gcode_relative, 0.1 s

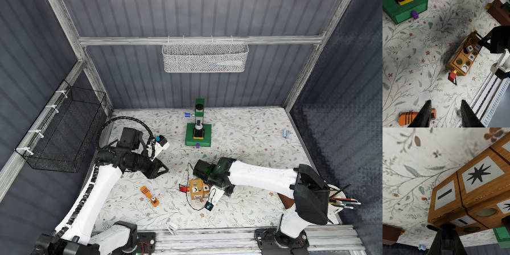R 197 -83 90, 27 -18 -94, 58 82 1, 14. L 222 165 216, 21 -58 -79, -70 -65 29, 35. Camera -122 54 880, 63 -1 -77, -2 -100 -1

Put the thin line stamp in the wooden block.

T1 G91 G1 X0.8 Y0.2 Z-1.0 A0.4 B0.2 C-0.5 S28.4
T2 G91 G1 X0.0 Y0.0 Z0.0 A0.0 B0.0 C0.0 S35.5
